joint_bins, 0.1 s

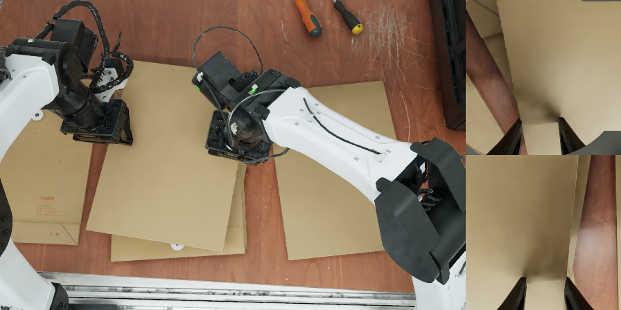R joints 47 118 93 -54 -6 56, 293 26 79, 6 22 -97, -16 -96 -23, 40. L joints -6 106 75 -62 15 4, 314 228 75, -7 -25 -96, -15 -95 26, 40. Camera -1 -1 878, 34 3 -94, 2 -100 -2

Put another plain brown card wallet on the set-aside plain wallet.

127 128 126 127 130 128 110 127 128 128 129 128 127 108
